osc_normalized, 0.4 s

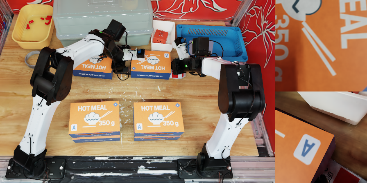R 437 -207 36, 47 47 -75, 43 -86 -27, 0. L 438 -20 28, 10 -50 -86, -99 5 -15, 70. Camera -128 -16 852, 47 -4 -88, -1 -100 5

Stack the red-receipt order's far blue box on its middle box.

[-0.039, 0.062, 0.158, 0.042, -0.036, 0.047, 1.00, -0.028, -0.053, 0.184, -0.061, -0.047, -0.030, -0.54]
